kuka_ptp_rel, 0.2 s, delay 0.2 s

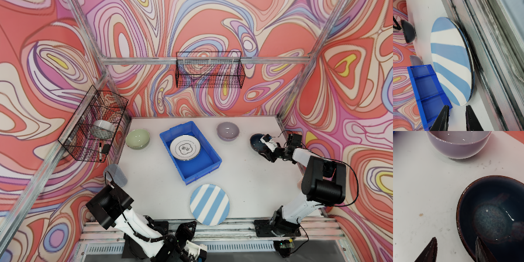R joints -19 96 53 -18 -40 -55, 382 -320 87, 56 49 -67, 70 -71 7, 39. L joints -127 75 24 -34 -57 7, 10 85 65, 64 -54 -55, -42 35 -84, 20. Camera -128 66 890, 64 0 -77, -1 -100 -1

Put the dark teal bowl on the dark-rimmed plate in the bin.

R: GRIP(40.0)
L: PTP_REL {A1 -0.13, A2 -0.41, A3 -0.46, A4 0.35, A5 -0.22, A6 0.35}
